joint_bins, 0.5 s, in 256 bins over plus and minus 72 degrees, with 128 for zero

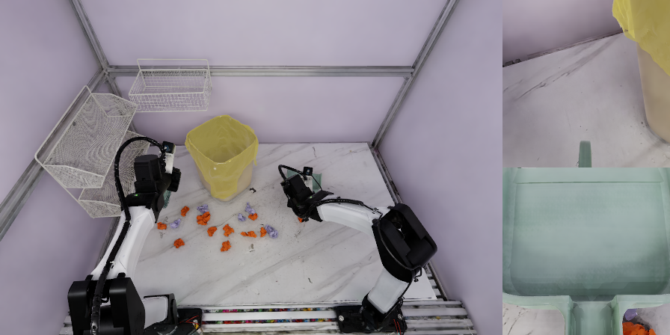R joints 34 101 61 -19 33 38, 393 -144 88, 68 -20 -70, -24 -97 5, 24. L joints 3 73 56 -14 1 18, 407 322 236, 86 1 -50, -13 -96 -24, 8. Camera -128 71 893, 63 -2 -77, -2 -100 1

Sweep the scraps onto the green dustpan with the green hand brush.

140 111 114 125 124 125 0 130 128 128 128 130 128 0
